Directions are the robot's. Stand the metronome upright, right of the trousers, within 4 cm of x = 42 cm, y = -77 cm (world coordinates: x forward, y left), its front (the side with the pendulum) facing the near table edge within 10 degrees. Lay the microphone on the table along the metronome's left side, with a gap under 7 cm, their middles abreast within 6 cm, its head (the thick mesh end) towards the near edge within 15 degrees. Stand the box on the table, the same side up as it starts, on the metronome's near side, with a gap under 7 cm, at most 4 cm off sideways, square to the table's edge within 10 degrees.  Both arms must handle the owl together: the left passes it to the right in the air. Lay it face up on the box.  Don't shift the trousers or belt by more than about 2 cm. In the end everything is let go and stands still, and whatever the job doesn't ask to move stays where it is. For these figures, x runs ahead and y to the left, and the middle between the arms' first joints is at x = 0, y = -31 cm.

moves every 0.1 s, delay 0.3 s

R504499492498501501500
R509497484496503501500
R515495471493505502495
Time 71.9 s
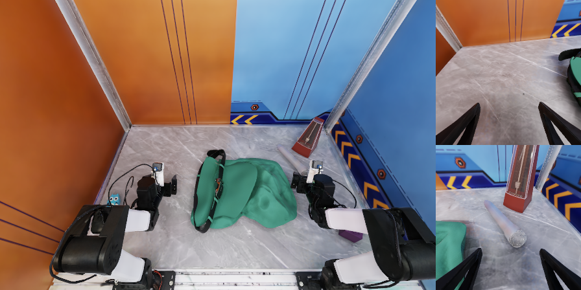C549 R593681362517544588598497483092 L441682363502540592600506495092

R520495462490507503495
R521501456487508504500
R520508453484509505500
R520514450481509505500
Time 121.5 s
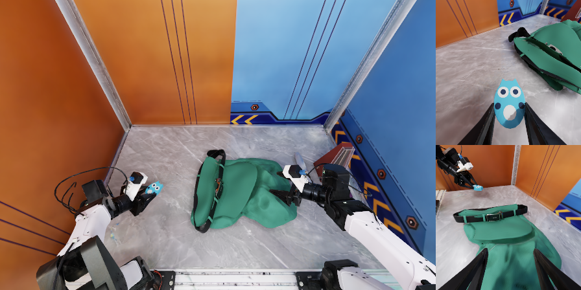C549 R549654336421537549548489587073 L435671338554552566577499437044

L529483505501510499490
L532483505501510499490
L539482506501513499490
L530485506502510500490
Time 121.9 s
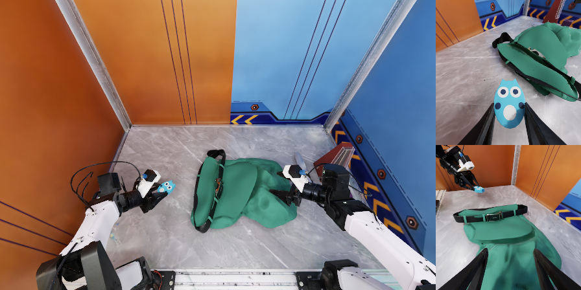C549 R549654336421537549548489587073 L448669338564552556566499425044

L528486509502509500490
L531488510502509500490
L538488511502512500490
L529488511502509501490
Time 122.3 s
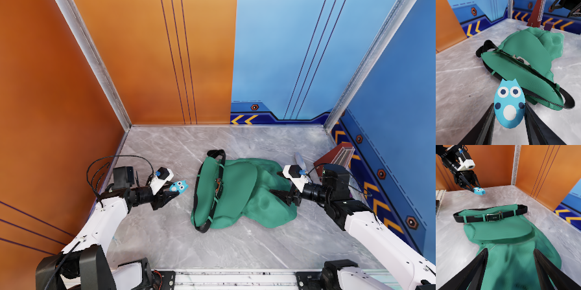C549 R549654336421537549548489587073 L460667338573551546554498416044

L528488512503508501490
L531488512503509501490
L538489512503512501490
L531489511503509500490
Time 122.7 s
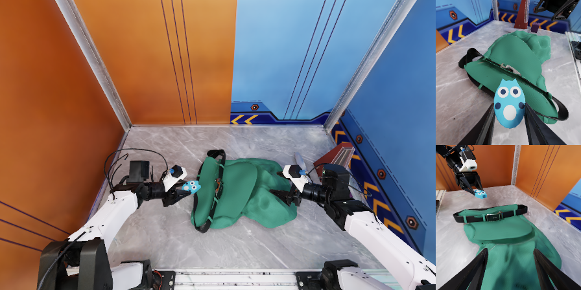C549 R549654336421537549548489587073 L472665338579551534541497409044

L530489512503509500490
L533490511503510500490
L540489512503512500490
L532490510503510500490
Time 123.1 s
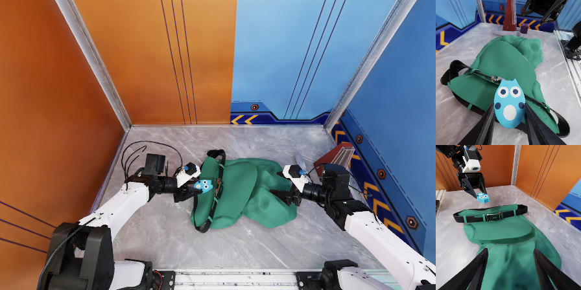C549 R549654336421537549548489587073 L484664339583551523528497404044

L532491509503510500490
L535491509502511500490
L541492509502514500490
L532493505501511500490
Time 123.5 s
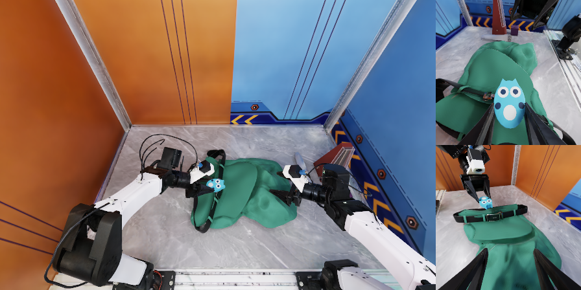C549 R549654336421537549548489587073 L495663340585551511515497401044

L530494504501511499490
L533494503500513499490
L541493504500516499490
L532493500500513499490
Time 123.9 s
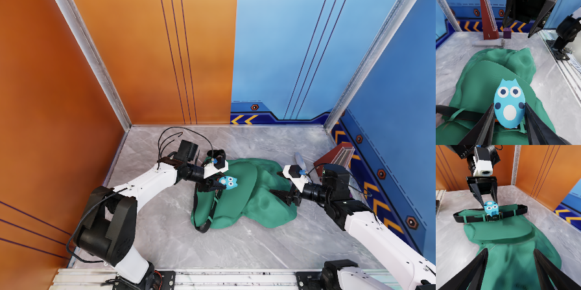C549 R549654336421537549548489587073 L507663342586552501502498400044

L527494498499512499490
L523494498499511499490
L524494502499511498490
L522495499499511499490
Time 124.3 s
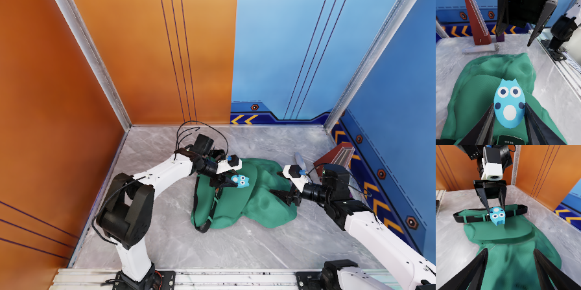C549 R549654336421537549548489587073 L519663343585552490488499401044

L518496496498510499490
L513495496498508499490
L510495497498506499490
L509496497498505499490
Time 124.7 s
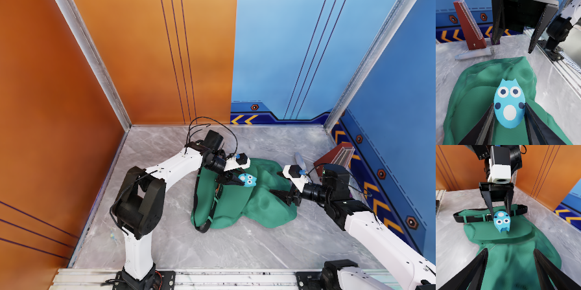C549 R549654336421537549548489587073 L526662345583552482479500402044

L510495498498505498490
L510496498498505498490
L510495499498506498490
L508495499498505499490
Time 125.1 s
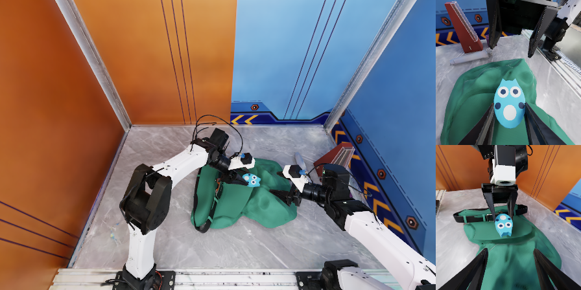C549 R549654336421537549548489587073 L529662345582552477474500404044

L505495498498504499490
L502496496498502499490
L501496497498502499490
L502496498
